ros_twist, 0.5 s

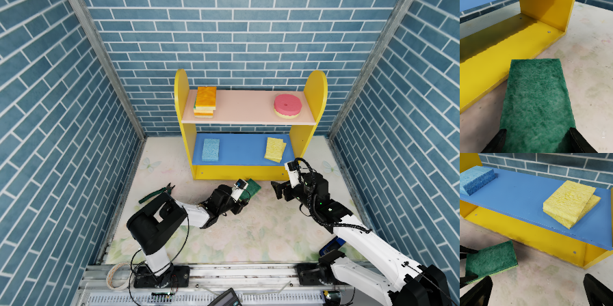R 310 -166 200, 81 35 -47, 40 -92 0, 93. L 305 -6 70, 58 -64 -51, -74 -67 0, 58. Camera -118 59 894, 63 -1 -77, -1 -100 0

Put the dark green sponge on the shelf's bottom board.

right_twist: {linear: {x: 0.000, y: 0.000, z: 0.000}, angular: {x: 0.00, y: 0.00, z: 0.00}}
right_gripper: {position: 0.093}
left_twist: {linear: {x: 0.025, y: 0.008, z: 0.026}, angular: {x: -0.02, y: -0.05, z: 0.26}}
left_gripper: {position: 0.040}
